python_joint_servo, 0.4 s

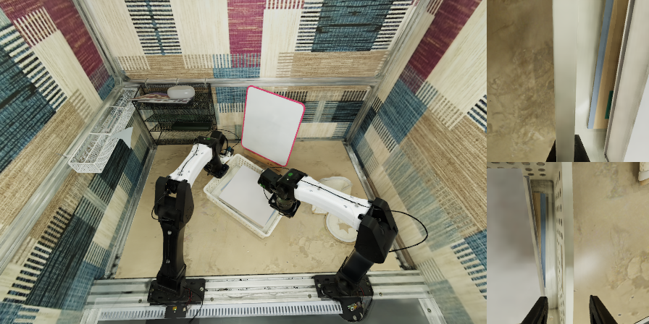R joints 45 97 82 -72 12 81, 252 -104 121, 16 -12 -98, -59 -81 1, 39. L joints -17 122 113 -70 2 19, 433 162 110, 13 -8 -99, -59 -81 -2, 9. Camera -111 59 880, 63 -1 -78, -3 -100 -1
right.servo_j([0.782, 1.700, 1.425, -1.248, 0.209, 1.411])
right.gripper.move(0.039)
left.servo_j([-0.305, 2.129, 1.967, -1.230, 0.029, 0.328])
left.gripper.move(0.009)

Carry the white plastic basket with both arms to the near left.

right.servo_j([0.772, 1.638, 1.159, -0.938, 0.187, 1.399])
right.gripper.move(0.034)
left.servo_j([-0.305, 2.130, 1.967, -1.230, 0.030, 0.329])
left.gripper.move(0.000)
